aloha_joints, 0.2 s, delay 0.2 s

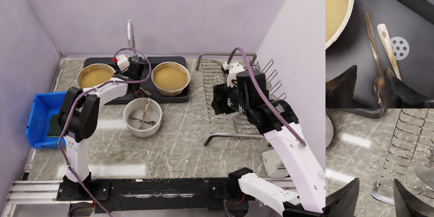R joints 20 59 70 -53 3 4, 257 -218 278, 73 21 -65, 27 -96 -1, 50. L joints -26 120 86 -16 -41 -45, 499 160 91, 73 38 -56, 52 -85 11, 39. Camera -121 9 860, 51 -3 -86, -2 -100 2
[-0.460, 2.096, 1.500, -0.278, -0.723, -0.778, 0.47, 0.357, 1.037, 1.221, -0.921, 0.045, 0.064, 0.60]

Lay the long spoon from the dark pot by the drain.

[-0.531, 1.849, 1.229, -0.080, -0.568, -0.568, 0.48, 0.357, 1.037, 1.221, -0.921, 0.045, 0.064, 0.61]
